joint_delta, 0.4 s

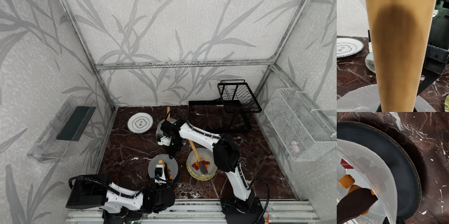R joints 47 124 107 -73 -20 -3, 241 42 91, -25 23 -94, 72 -60 -34, 6. L joints -90 77 17 34 -82 -33, 165 82 147, 99 -13 -7, -12 -99 10, 17. Camera -132 36 904, 67 1 -75, -3 -100 -4

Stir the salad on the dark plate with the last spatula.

R500500500500500500495 L494455481467494622483
